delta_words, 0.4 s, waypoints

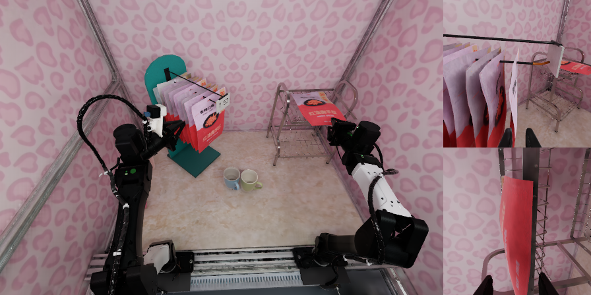R 468 523 591, 0 17 99, 0 99 -17, 37. L -140 421 475, 63 -2 78, 77 -7 -63, 13. Camera 870, 0 75 66, 100 0 0

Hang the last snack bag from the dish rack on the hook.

R left 6 up 1 away 16 ccw 1 close 1 L open 1
